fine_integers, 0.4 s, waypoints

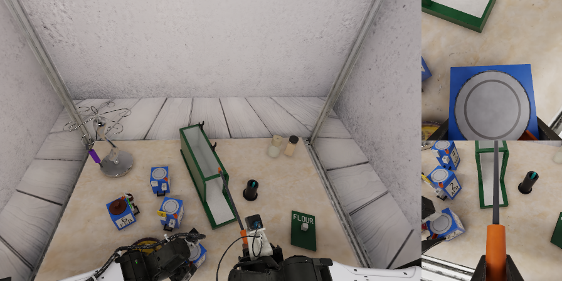R 129 -116 247, 72 15 -68, 22 -98 1, 20. L 157 60 80, 41 -41 -81, -73 -69 -2, 71. Camera -75 5 863, 69 -4 -72, -4 -100 2
12923,-11608,24690,-27949,-3203,-12192,1972,15686,5977,8003,25650,-11190,8325,7079

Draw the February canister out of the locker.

22678,-8852,27338,-25443,-5416,-13848,0,16013,4855,7932,25160,-10834,8695,2972
